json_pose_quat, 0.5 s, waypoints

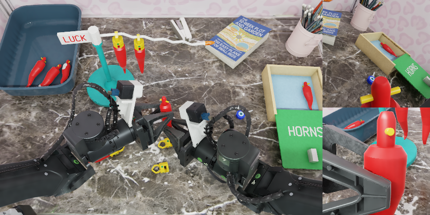R 241 -15 147, 63 74 -23, 71 -67 -20, 20. L 262 0 180, 53 -84 -10, -72 -51 47, 40. Camera -2 3 716, 46 1 -89, 1 -100 0
{"right": {"position": [0.241, -0.015, 0.147], "rotation": [0.317, -0.742, -0.254, -0.534], "gripper": 0.020}, "left": {"position": [0.262, 0.000, 0.180], "rotation": [0.457, 0.716, -0.188, 0.492], "gripper": 0.040}}

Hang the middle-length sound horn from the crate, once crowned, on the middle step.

{"right": {"rotation": [0.318, -0.742, -0.250, -0.534], "gripper": 0.000}, "left": {"position": [0.263, -0.004, 0.181], "rotation": [0.458, 0.714, -0.193, 0.493]}}
